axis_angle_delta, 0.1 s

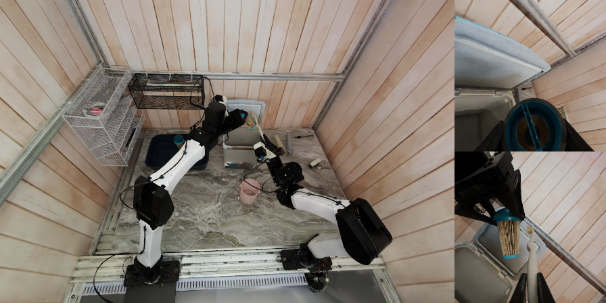R 392 -155 319, 92 24 30, -2 -76 65, 9. L 498 -72 342, 69 -69 -24, -31 -57 76, 56. Camera -92 52 865, 61 -8 -79, -9 -100 3

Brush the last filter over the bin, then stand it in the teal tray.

right position: -0.2 1.6 -1.0; rotation: -0.48 0.36 0.80 4.2; gripper: 0.0
left position: -0.3 -0.8 0.5; rotation: -0.91 -0.09 0.41 2.2; gripper: 1.5
